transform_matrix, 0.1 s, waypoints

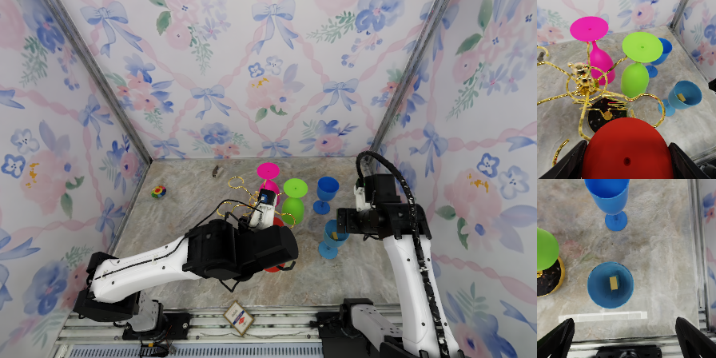R 225 -310 271, 45 -2 -89, -5 -100 0, 92. L 173 -58 350, 73 -29 -62, -33 -94 5, 74. Camera -107 -59 879, 64 1 -77, -1 -100 -1
right matrix: 0.891 -0.054 0.451 0.225 -0.049 -0.999 -0.022 -0.310 0.452 -0.002 -0.892 0.271; gripper: 0.092
left matrix: 0.600 -0.325 0.730 0.173 -0.163 -0.944 -0.287 -0.058 0.783 0.053 -0.620 0.350; gripper: 0.074

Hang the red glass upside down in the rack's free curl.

right matrix: 0.890 -0.048 0.454 0.224 -0.045 -0.999 -0.016 -0.310 0.454 -0.006 -0.891 0.272
left matrix: 0.593 -0.326 0.737 0.210 -0.208 -0.945 -0.251 -0.052 0.778 -0.004 -0.628 0.340; gripper: 0.061
